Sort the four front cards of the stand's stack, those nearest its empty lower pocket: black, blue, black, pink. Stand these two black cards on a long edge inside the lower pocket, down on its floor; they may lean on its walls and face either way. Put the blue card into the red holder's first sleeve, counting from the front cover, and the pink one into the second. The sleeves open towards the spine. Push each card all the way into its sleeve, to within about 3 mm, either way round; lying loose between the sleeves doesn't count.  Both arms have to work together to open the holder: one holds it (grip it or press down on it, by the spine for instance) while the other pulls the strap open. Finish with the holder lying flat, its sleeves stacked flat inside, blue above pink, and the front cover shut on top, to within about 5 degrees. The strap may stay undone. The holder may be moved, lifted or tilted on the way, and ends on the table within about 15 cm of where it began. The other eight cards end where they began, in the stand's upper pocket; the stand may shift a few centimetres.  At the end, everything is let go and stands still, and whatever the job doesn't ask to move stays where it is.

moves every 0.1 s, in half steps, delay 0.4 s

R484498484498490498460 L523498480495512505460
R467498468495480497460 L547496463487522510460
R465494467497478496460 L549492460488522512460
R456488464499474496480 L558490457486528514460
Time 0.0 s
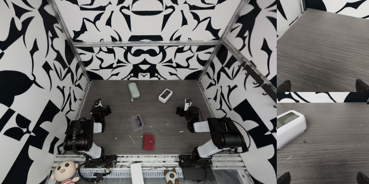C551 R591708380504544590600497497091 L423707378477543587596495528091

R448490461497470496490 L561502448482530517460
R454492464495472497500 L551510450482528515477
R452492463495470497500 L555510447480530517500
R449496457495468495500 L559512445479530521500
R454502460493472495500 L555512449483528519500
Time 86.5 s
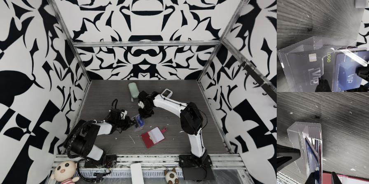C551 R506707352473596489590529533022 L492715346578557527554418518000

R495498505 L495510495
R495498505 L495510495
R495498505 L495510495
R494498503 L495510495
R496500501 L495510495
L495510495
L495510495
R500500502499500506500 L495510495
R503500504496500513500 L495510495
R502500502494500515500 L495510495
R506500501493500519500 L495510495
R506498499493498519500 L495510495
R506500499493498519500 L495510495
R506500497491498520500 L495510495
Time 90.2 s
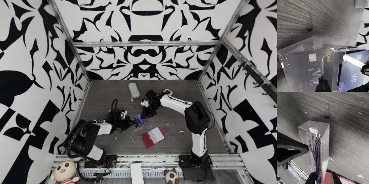C551 R508706352448583480578556528022 L492715346578557526554418518000

R497502505499500508500 L495510495
R499502504 L495510495
R499502504 L495510495
R499502504 L495510495
R499502504 L495510495
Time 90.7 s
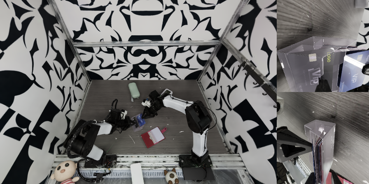C551 R508706352437574476570567525022 L492715346578557526554418518000

R499502504 L493510495
R499502504 L495510495
R499502504 L495510495
R499502504 L495510495
R499502504 L495510495
R499502504 L495510495
L495510495
L495510495
L495510495
L495510495
L495510495
L495510495
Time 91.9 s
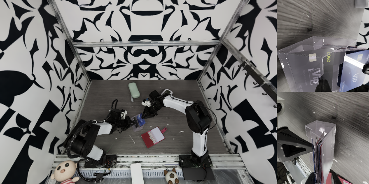C551 R508706352437574477569568525022 L492715346578557526554418518000

R498502498 L495510495
R498500498 L495510495
R496500499 L495510495
R496498499 L495510495
R493498497498500500493 L495510495
R493496497498500500493 L495510495
R493496497498500500493 L495510495
R495496497 L495510495
R495496497 L495510495
R495496497 L495510495
R493496497 L495510495
R493496497 L495510495
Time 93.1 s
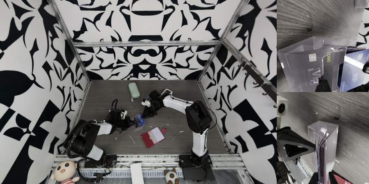C551 R507705352435572476568569525014 L492715346578557526554418518000

R491494495499500496494 L495510495
R492492497499500496494 L493510495
R493494497499502496493 L495510495
R495498497 L495510495
R497498496 L495510495
L495510495
L493510495
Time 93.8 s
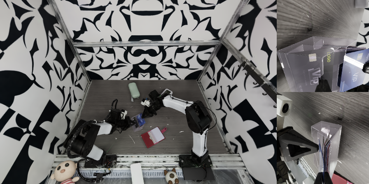C551 R506704352435572476567570526002 L492715346578557526554418517000

L495510495
L495510495
L495510495
L493510495
L495510495
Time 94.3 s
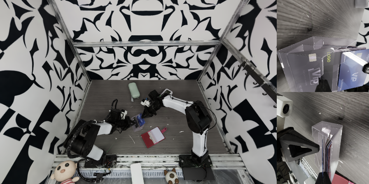C551 R505704352435572476568570524000 L492715346578557526554418517000

L495510495
L495510495
R499498496502500490500 L495510495
R497498496507500481500 L493510495
R498498500510500474500 L495510495
R500498500510500470500 L495510495
R502500500510502470500 L495510495
